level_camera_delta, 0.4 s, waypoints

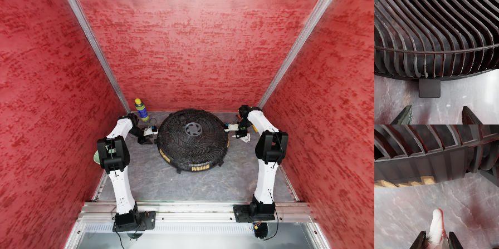R 368 722 491, 0 100 -1, 25 1 97, 20. L -249 737 461, 50 87 7, 18 -3 -98, 50. Camera 797, 1 77 63, 100 -1 0

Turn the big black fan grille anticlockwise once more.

R493502499500500500480 L518533510501499501499
